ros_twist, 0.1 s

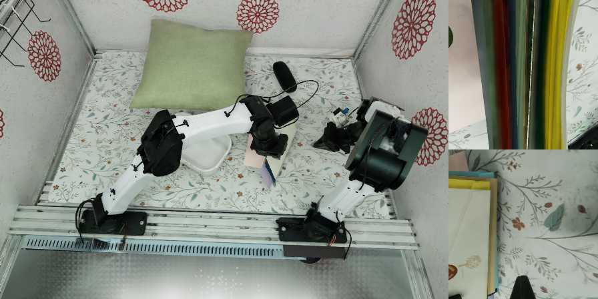R 268 -339 64, 16 53 -84, -22 -81 -55, 0. L 216 -191 76, -5 -36 -93, -34 -87 36, 18. Camera -191 -43 839, 49 2 -87, 4 -100 0

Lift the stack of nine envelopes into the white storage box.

right_twist: {linear: {x: -0.015, y: -0.040, z: 0.028}, angular: {x: -0.02, y: -0.02, z: 0.04}}
right_gripper: {position: 0.000}
left_twist: {linear: {x: -0.067, y: 0.029, z: -0.012}, angular: {x: 0.20, y: -0.06, z: -0.11}}
left_gripper: {position: 0.007}
